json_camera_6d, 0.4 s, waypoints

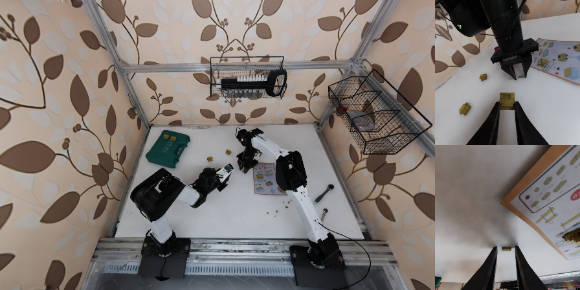R 143 137 1000, -14 75 64, 66 55 -51, 28. L 48 140 917, 60 -28 75, 63 75 -22, 24. Camera 881, -4 -63 -78
{"right": {"position": [0.143, 0.137, 1.000], "rotation": [0.736, -0.356, 0.576, 0.663, 0.552, -0.506], "gripper": 0.028}, "left": {"position": [0.048, 0.140, 0.917], "rotation": [0.496, -0.603, -0.625, 0.628, 0.746, -0.221], "gripper": 0.024}}

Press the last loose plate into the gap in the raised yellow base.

{"right": {"position": [0.143, 0.137, 1.000], "rotation": [0.740, -0.351, 0.574, 0.657, 0.560, -0.505], "gripper": 0.008}, "left": {"position": [0.048, 0.140, 0.917], "rotation": [0.493, -0.605, -0.624, 0.628, 0.745, -0.226], "gripper": 0.000}}
